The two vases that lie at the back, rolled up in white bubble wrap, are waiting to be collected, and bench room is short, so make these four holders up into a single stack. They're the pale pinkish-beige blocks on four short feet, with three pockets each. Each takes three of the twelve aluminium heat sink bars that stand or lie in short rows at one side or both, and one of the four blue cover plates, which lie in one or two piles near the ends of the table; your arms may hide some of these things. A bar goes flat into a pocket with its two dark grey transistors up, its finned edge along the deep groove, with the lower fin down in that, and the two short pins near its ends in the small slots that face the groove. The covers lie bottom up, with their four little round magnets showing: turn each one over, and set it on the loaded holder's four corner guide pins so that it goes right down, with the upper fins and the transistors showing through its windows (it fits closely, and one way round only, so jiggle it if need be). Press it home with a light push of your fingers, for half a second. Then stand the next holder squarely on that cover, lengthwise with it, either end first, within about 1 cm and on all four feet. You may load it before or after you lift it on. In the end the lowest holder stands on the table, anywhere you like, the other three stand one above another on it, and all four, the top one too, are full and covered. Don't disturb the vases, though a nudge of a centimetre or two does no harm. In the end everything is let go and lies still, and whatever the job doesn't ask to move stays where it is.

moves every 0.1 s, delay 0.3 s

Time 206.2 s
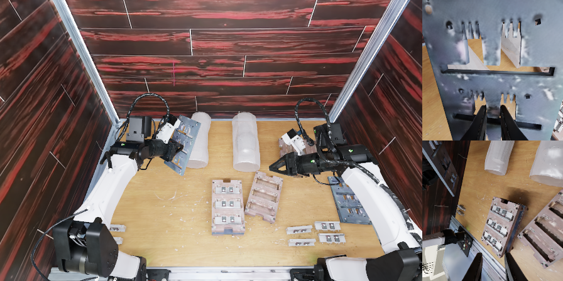C551 R551657348423560522564572527023 L476662374559560554577477441013

R478469500498496522500 L559434458497507446490
R476475499498497520500 L558433455495511447490
R473484496499497515500 L555436454493515449490
R470488494501497510500 L552440453492518451490
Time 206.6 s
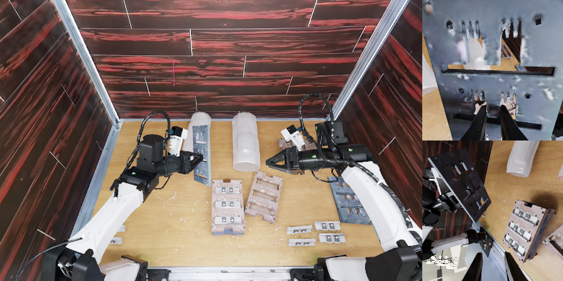C551 R546649348412544519548585524023 L496659360579536550559437450013

R474491492502496507500 L547450455491519455490
R478494492503497504500 L545459457489520458490
R488495495503499503500 L538473466490516468490
R494493497504500502500 L532480473493512475490
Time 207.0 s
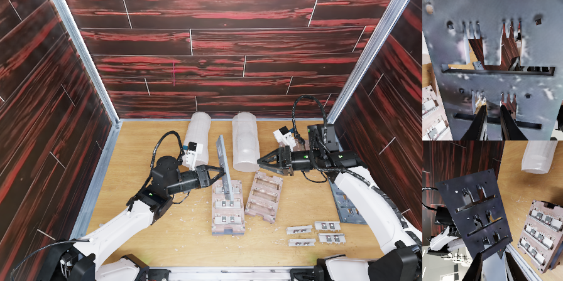C551 R538649347407534515537591520023 L515657344594510533522410462013

R498491499504500502500 L516470485501506480490
R499491499504500501500 L505462494506501483490
R499492498504500501500 L497457500510498484490
R499492498504500501500 L497459501511497486490
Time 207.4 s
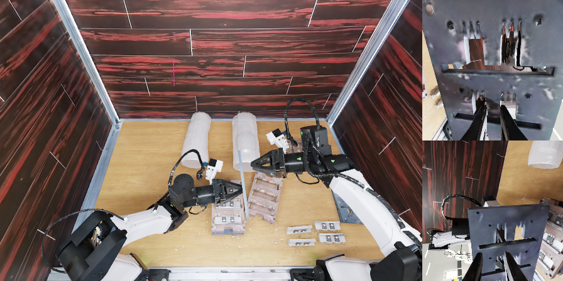C551 R534650346406533512535592520023 L529664332599498515500401483013

R499492498504500501500 L497463502510497488490
R499495498 L497467502509497489490
L497470502508497491490
L497473502508497492490
